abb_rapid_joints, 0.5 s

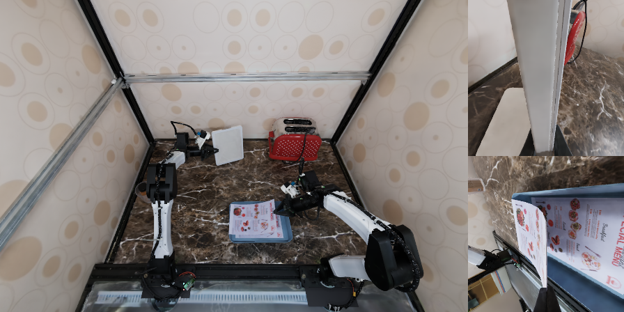R joints 15 77 47 -45 -45 25, 215 -126 119, -1 74 -68, -8 -67 -73, 0. L joints 0 143 109 -4 69 22, 571 151 110, 28 -93 -22, -92 -33 23, 14. Camera -125 48 884, 64 1 -76, 0 -100 0
T_ROB_R: MoveAbsJ [14.9,77.1,47.4,-45.3,-45.1,25.0], vmax, fine, tool0;
T_ROB_R: g_MoveTo 0.4;
T_ROB_L: MoveAbsJ [0.2,142.7,108.5,-3.8,69.2,22.2], vmax, fine, tool0;
T_ROB_L: g_MoveTo 13.6;

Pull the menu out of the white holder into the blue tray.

T_ROB_R: MoveAbsJ [8.6,85.3,38.0,-35.4,-43.8,10.3], vmax, fine, tool0;
T_ROB_R: g_MoveTo 0.0;
T_ROB_L: MoveAbsJ [0.3,144.2,109.0,-7.0,72.9,22.6], vmax, fine, tool0;
T_ROB_L: g_MoveTo 0.0;
